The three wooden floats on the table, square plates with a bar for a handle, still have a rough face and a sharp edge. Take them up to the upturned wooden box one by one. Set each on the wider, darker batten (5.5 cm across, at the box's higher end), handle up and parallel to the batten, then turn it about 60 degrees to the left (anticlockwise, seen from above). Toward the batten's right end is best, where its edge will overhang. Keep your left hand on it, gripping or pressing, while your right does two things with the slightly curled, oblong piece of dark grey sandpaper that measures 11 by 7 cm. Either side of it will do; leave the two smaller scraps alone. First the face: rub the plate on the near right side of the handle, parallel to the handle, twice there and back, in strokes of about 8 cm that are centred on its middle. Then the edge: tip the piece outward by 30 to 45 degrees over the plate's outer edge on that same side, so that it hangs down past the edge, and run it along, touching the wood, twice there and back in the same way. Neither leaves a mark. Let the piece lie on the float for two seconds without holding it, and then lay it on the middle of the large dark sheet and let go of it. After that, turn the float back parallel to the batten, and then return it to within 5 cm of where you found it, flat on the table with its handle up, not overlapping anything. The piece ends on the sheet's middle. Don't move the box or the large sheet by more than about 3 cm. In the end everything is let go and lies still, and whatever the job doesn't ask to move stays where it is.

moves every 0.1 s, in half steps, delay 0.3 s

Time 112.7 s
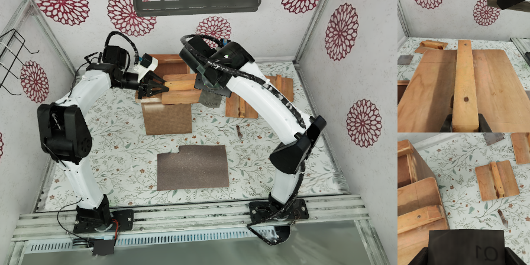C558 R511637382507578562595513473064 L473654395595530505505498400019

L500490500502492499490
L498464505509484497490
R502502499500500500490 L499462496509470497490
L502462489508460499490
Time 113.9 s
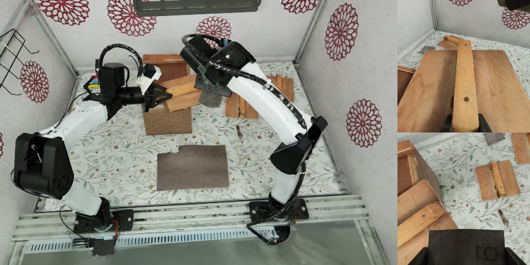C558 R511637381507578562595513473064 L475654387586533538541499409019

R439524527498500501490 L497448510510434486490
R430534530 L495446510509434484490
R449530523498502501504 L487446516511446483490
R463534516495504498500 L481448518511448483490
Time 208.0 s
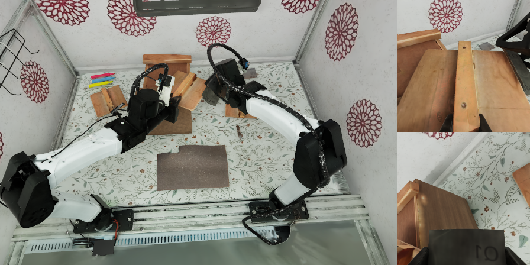C558 R514659403480559578571564470064 L479654384542536583589501455019

R444478423500486511500 L528558466478522510490
R450484433499488509500 L528558466478522510490
R456490438499492509500 L528558466478522510490
R460494438498492507500 L528558466478522510490
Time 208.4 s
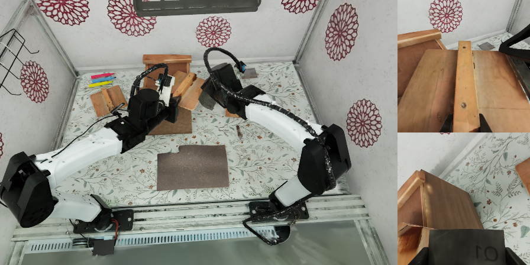C558 R509657395478558579571565473064 L479654384542536584589501455019

R462496437496494506500 L528558466478522510490
R468498448496494506500 L528558466478522510490
R474500458496496506500 L528558466478522510490
R493498486498498505500 L528558466478522510490
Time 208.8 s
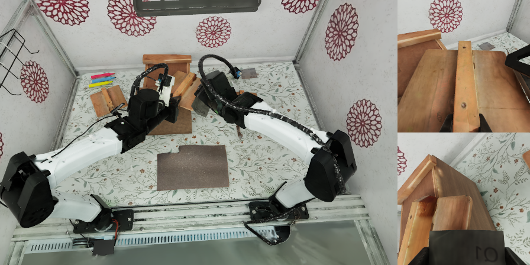C558 R504655387475556579571566475064 L479654384542536584589501455019

R506496511501500504500 L528558466478522510490
R512500526503500501500 L528558466478522510490
R511502536502498499500 L528558466478522510490
R515506548503500497500 L528558466478522510490
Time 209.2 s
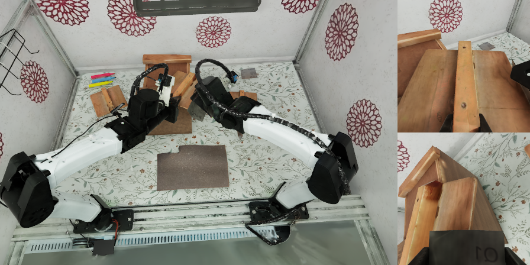C558 R502654384475556579570567475064 L479654384542536584589501455019

R512506551 L528558466478522510490
R507500548 L527558464478522510490
R504496545 L527558464478522510490
R499488543505494502500 L527558464478522510490
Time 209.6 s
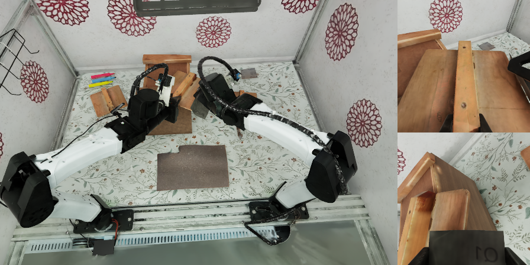C558 R506656389478557579570566473064 L479654384542536584589501455019

R498482546506494504500 L527558464478522510490
R496478546508494505500 L527558464478524510490
R495474544508492505500 L527558464478524510490
R496474546508492505500 L527558464478524510490
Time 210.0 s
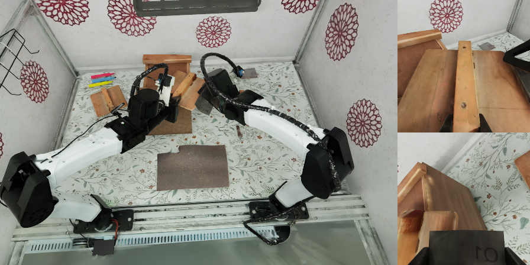C558 R509658394480558579571564471064 L479654384541536584589501455019

R496474546509492507500 L529558464478524510490
R496472546509494507500 L529558464478524510490
R496472546510494509500 L529558464478524510490
R495470544512494508500 L529558464478524510490
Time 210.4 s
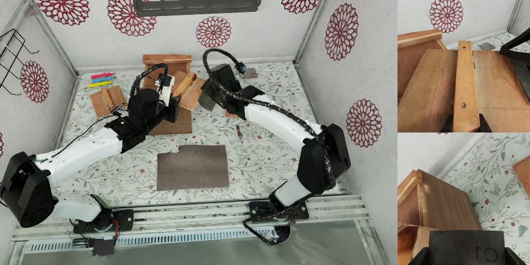C558 R512659398480559578572563470064 L479654384541536584590501455019

R494472543511494507500 L529558464478524510490
R481472518509490507500 L529558464478524510490
R469472492507488508500 L529558464478524510490
R459472464505488509500 L529558464478524510490
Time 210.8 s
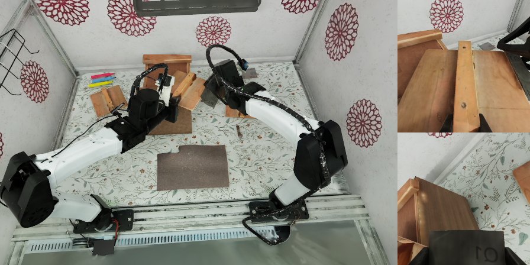C558 R514660402480560578571563470064 L479654384541536584590501456019

R449474438503486509500 L529558464478524510490
R444472425502486510500 L529558464478524510490
R445476426500488511500 L529558464478524510490
R453482436499490509500 L529558464478524510490
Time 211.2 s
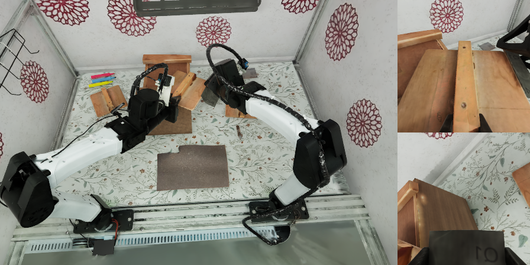C558 R513659400480559578571564470064 L479654384541536584590501456019

R459488441499494509500 L529558464478524510490
R460492438499494509500 L529558464478524510490
R459492436499494509500 L529558464478524510490
R465494447498494507500 L529558464478524510490
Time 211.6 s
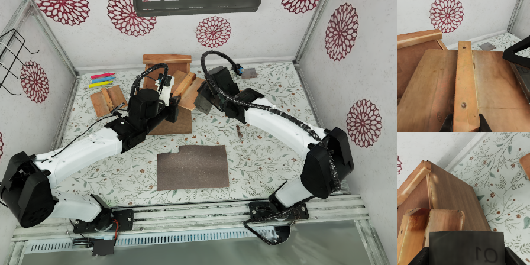C558 R507656391477558578571565473064 L479654384541536584590501456019

R470494458496494508500 L529558464478524510490
R488482490497498497500 L516554473481516511490
R498470511496500489500 L505550479483510513490
R503458526498500482500 L497548486485506512490
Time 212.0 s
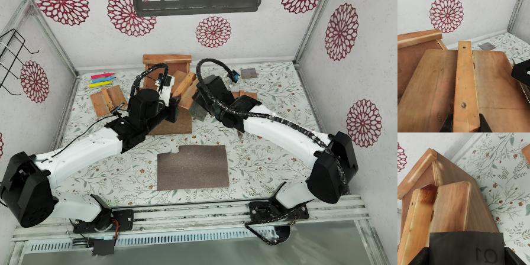C558 R503655384476557579571566474064 L479654384541536584590501456019

R508454533502502482500 L491546488486504514490
R516460531497502475500 L493546488486504514490
R521468528491502471500 L497546486486504514490
R522472524491502471500 L497546486486504514490
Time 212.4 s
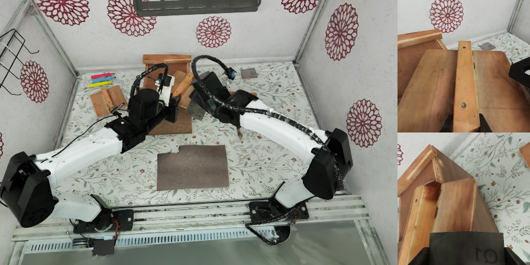C558 R501652385479560577575561473064 L479654384541536584590501456019

R521482518486502467500 L497546486486504514490
R522488513480500463500 L497546486486504514490
R518490515477500460500 L497546486485504512490
R523498511475498456500 L495546487486504514490
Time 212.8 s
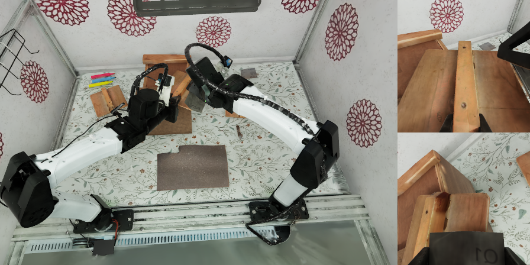C558 R501649389486567573581550470064 L479654384541536584590501456019

R525504506472498453500 L497546486486504514490
R529506504469498450500 L497546486486504514490
R532504499477498461500 L497546486485504512490
R540506492485500471500 L497546486485504512490
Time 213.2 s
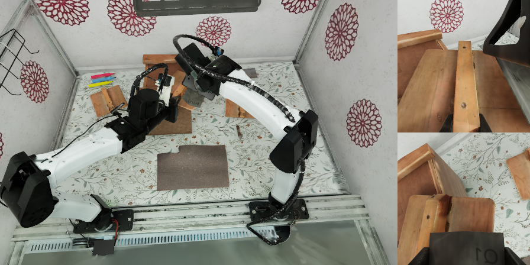C558 R498648392496577564589533467064 L479654384541536584590501456019

R546502485492502479500 L497546486486504514490
R535490496500502487500 L497546486486504514490
R526486501503502490500 L497546486486504514490
R525484504504504492500 L497546486485504512490
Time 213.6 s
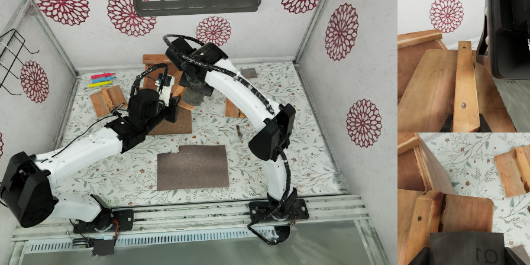C558 R499650392505583555593517466064 L479654384541536584590501456019

R518484504504504494500 L497546486485504512490
R512484504 L497546486486504514490
R503488503 L497546486486504514490
R501494502 L497546486486504514490
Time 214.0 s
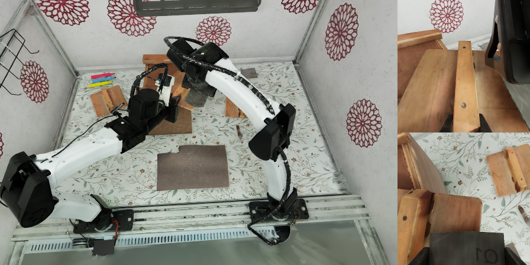C558 R502650392509583555593513466064 L479654384541536584590501456019

R499496503 L495546487486504514490
L495546487486504514490
L497546486485504512490
L497546486486504514490
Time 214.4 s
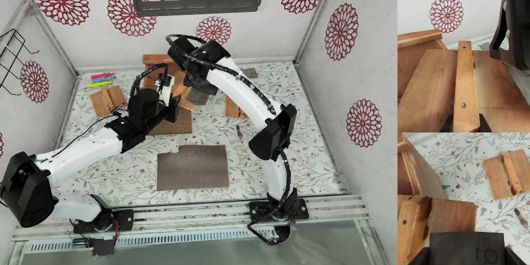C558 R502648392509582556593513465064 L479654384541536584590501456019

L497546486486504514490
L497546486486504514490
L497546486485504512490
L497546486486504514490
L497546486486504514490
L497546486485504512490
L495546487485504512490
L497546486486504514490
L497546486486504514490
L497546486486504514490
L497546486485504512490
L497546486486504514490
L497546486486504514490
L497546486485504512490
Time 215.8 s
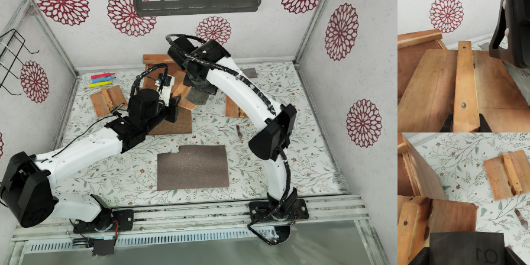C558 R502649393510582556593513465064 L479654384541536584590501456019

R499508503499500498500 L497546486485504512490
R498514505 L497546486486504514490
R496518508498502494500 L497546486485504512490
R496522508497502492500 L497546486486504514490
R497524510497502492500 L497546486486504514490
R502520506499504492500 L497546486485504512490
R503512503499504492500 L497546486486504514490
R505506502500502494500 L497546486486504514490
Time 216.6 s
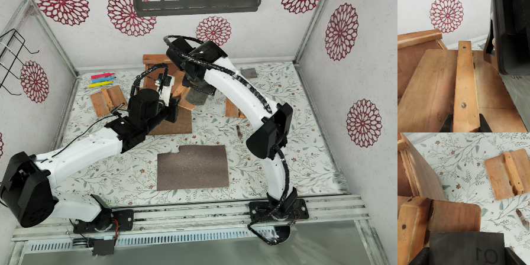C558 R501652394511583555593511465064 L479654384541536584590501456019

R506502500 L497546486485504512490
R508500497 L495546487485504512490
R509500495 L497546486486504514490
R508500497 L497546486486504514490
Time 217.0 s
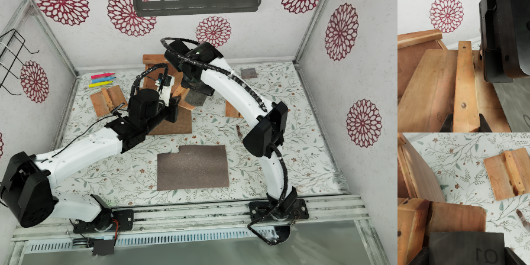C558 R500654395513583554593509465064 L479654384541536584590501456019

R508500497 L497546486485504512490
R505500496 L497546486485504512490
R503500497 L497546486486504514490
L497546486485504512490
L497546486485504512490
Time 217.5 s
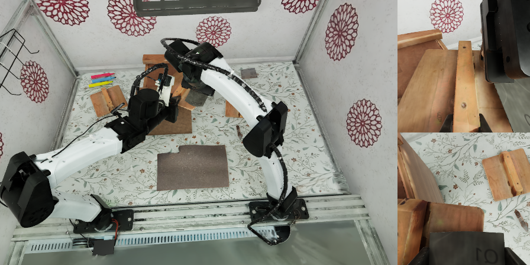C558 R501654395514583554593508464064 L479654384541536584590501456019

L497546486486504514490
L497546486485504512490
R502500499500502500514 L497546486485504512490
R502500499500502500514 L497546486485504512490
R502500499500502500509 L497546486485504512490
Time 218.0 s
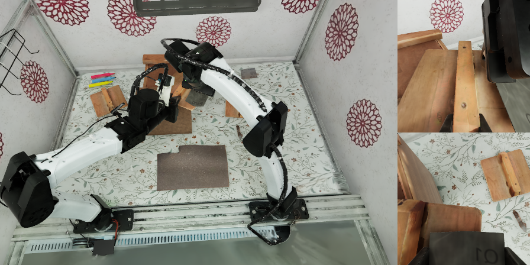C558 R502654395515583554593507464064 L479654384541536584590501456019

L497546486485504512490
L497546486486504514490
L497546486485504512490
L497546486485504512490
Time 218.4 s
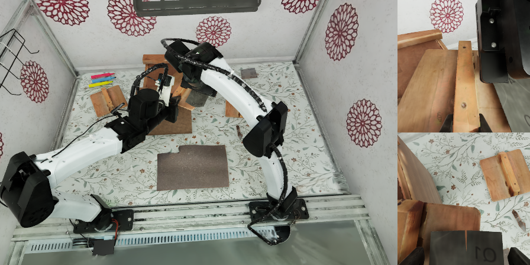C558 R502654395515583554593507463076 L479654384541536584590501456019

L497546486485504512490
L497546486485504512490
L497546486485504512490
L497546486485504512490
L497546486485504512490
L497546486485504512490
L497546486485504512490
L497546486485504512490
L497546486486504514490
L497546486485504512490
L497546486485504512490
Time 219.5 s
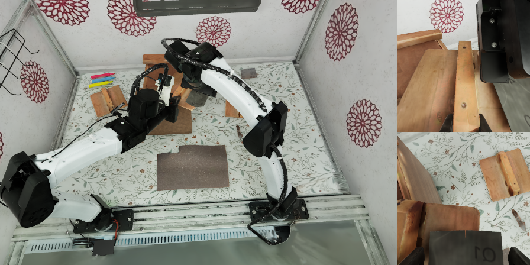C558 R502654395515583554593507463076 L479654384541536584590501456019

L497546486485504512490
L497546486485504512490
L497546486485504512490
L497546486485504512490
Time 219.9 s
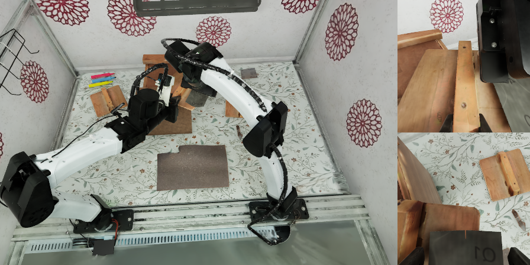C558 R502654395515583554593507463076 L479654384541536584590501456019

L497546486485504512490
L497546486485504512490
L497546486485504512490
L497546486485504512490
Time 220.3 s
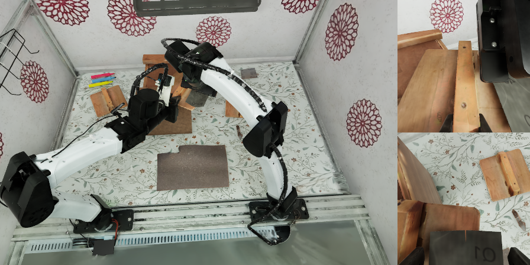C558 R502654395515583554593507463076 L479654384541536584590501456019

L497546486485504512490
L497546486485504512490
L497546486485504512490
L497546486485504512490
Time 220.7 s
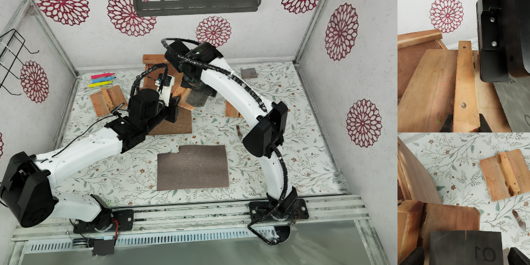C558 R502653395515583554593507463076 L479654384541536584590501456019

L497546486485504512490
L497546486485504512490
L497546486485504512490
L497546486486504514490
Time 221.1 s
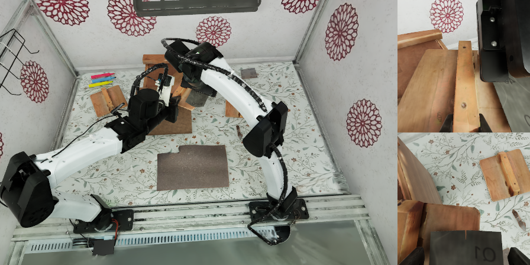C558 R502653395515583554593507463076 L479654384541536584590501456019

R498508501 L497546486485504512490
R498518501 L497546486485504512490
R500516500500500500480 L497546486485504512490
R500514500501500502480 L497546486485504512490
R498498501504500505489 L497546486485504512490
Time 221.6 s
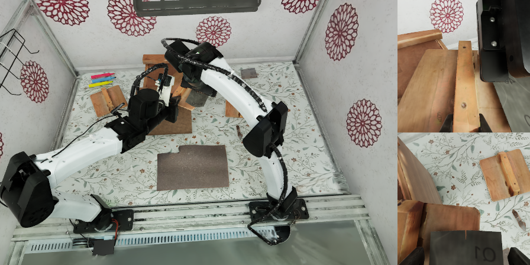C558 R502654395515583554593507463076 L479654384541536584590501456019

R499496498503498503494 L497546486485504512490
R499496498503498503494 L497546486485504512490
R500496500503500503494 L497546486485504512490
R505470496503490501504 L497546486485504512490
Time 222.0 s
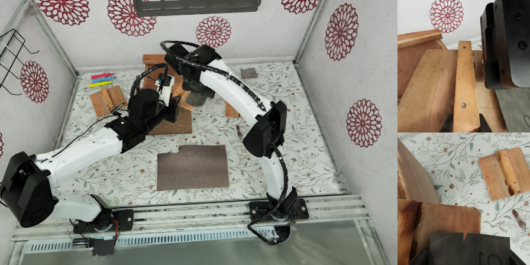C558 R502656395516583553593506463063 L479654384541536584590501456019

R511444490504480499500 L497546486485504512490
R528434473506472498500 L497546486485504512490
R543428454507468502500 L497546486485504512490
R557450441508468504500 L497546486485504512490
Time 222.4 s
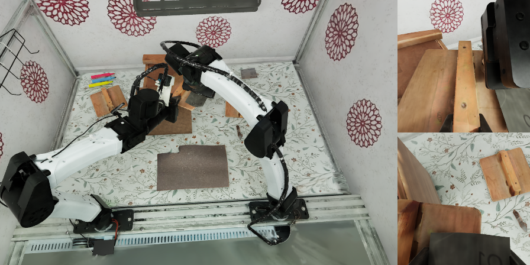C558 R502656395515583554594505465063 L479654384541536584590501456019

R553476440508468504500 L497546486485504512490
R537508446506466504500 L497546486485504512490
R523524453506466504500 L497546486485504512490
R513534459507468506500 L497546486485504512490
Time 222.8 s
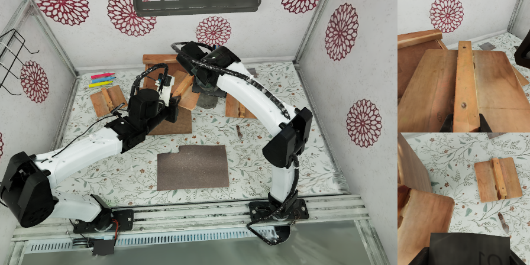C558 R513649385510581558597503478063 L479654384541536584590501456019

R508534459507470508500 L497546486485504512490
R500536460508470510500 L497546486485504512490
R495540457508470510500 L497546486485504512490
R484544457508472510500 L497546486485504512490
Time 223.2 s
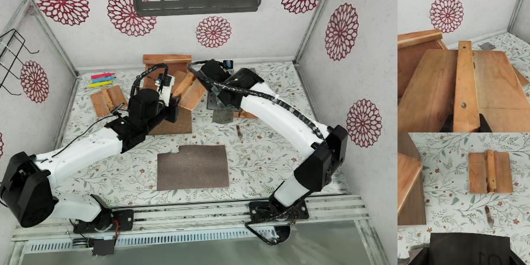C558 R520656375505580559600501491063 L479654385541536584590501456019

R473548457507472508500 L497546486485504512490
R461550459507474508500 L497546486485504512490
R458552460507476508500 L497546486485504512490
R451550465507478508500 L497546486485504512490
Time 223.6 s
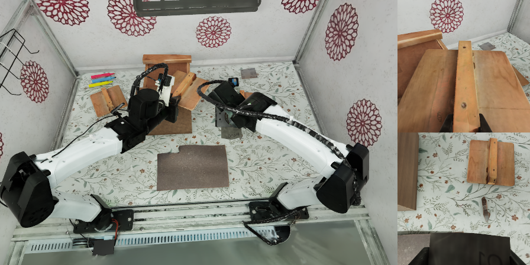C558 R523666366499579561600500502063 L479654385541536584590501456019

R446548469508482510500 L497546486485504512490
R439542478508486510500 L497546486485504512490
R433542480508488510500 L497546486485504512490
R425542487508492510500 L497546486485504512490
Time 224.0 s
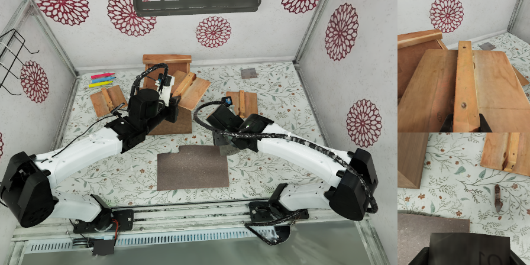C558 R519677358492579560599499515063 L479654385541536584590501456019

R424548490507494508500 L497546486485504512490
R421546495505496507500 L497546486485504512490
R420544497505496509500 L497546486485504512490
R417542501505498509500 L497546486485504512490
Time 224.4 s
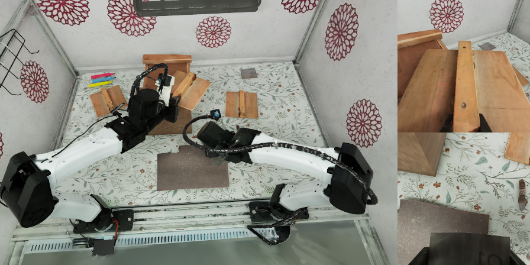C558 R509686354487578561597499523063 L479654384541536584590501456019

R416540503506498511500 L497546486485504512490
R437522504506500511500 L497546486485504512490
R440516510505500513500 L497546486485504512490
R440510511505500513500 L497546486485504512490
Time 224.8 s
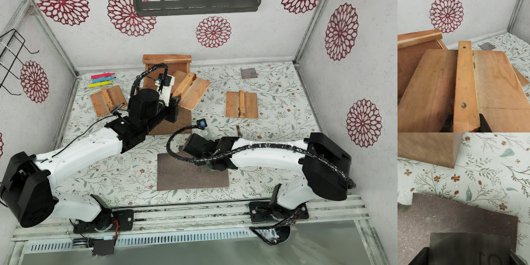C558 R500696352486579560597497526063 L479654385541536584590501456019

R440518510504500511500 L497546486485504512490
R449510506503500509500 L497546486485504512490
R457506505504500511500 L497546486485504512490
R462504508504500511500 L497546486485504512490
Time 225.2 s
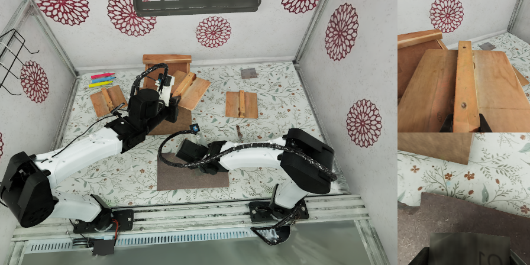C558 R494701352485578561596498526063 L479654385541536584590501456019

R464508507503500509500 L497546486485504512490
R470512505503500508500 L497546486485504512490
R474512503502500506500 L497546486485504512490
R475512503502500506500 L497546486485504512490
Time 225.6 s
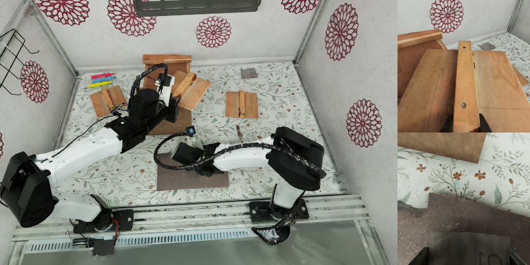C558 R491704353484577561596499527063 L479654385541536584590501456019

R477514502 L497546486485504512490
R479516501 L497546486485504512490
R481510501 L497546486485504512490
R483506500 L497546486485504512490
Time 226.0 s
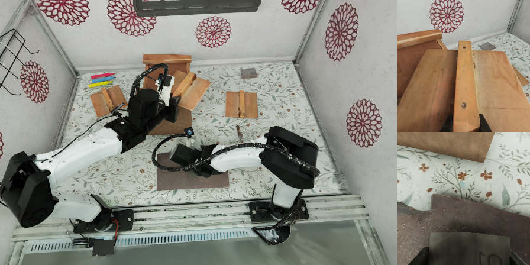C558 R489706353483577562596500527063 L479654385541536584590501456019

R487502500 L497546486485504512490
R487502500 L497546486485504512490
R489502500 L497546486485504512490
R489504500 L497546486485504512490
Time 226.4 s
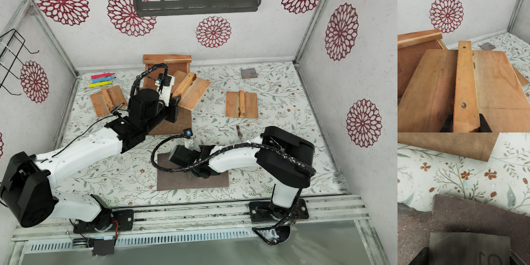C558 R488707353482577562596501527063 L479654384541536584590501456019

R489502500 L497546486485504512490
R492500501 L497546486485504512490
R492496501 L497546486485504512490
R492494503 L497546486485504512490
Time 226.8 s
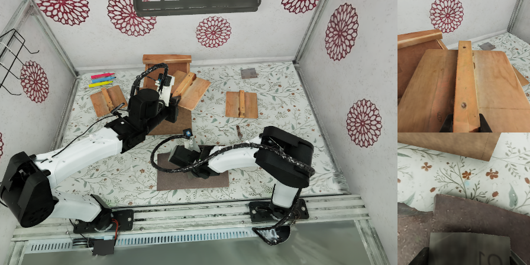C558 R488708353482577562596501527063 L479654384541536584590501456019

R494494502 L497546486485504512490
R496496501 L497546486485504512490
L497546486485504512490
L497546486485504512490
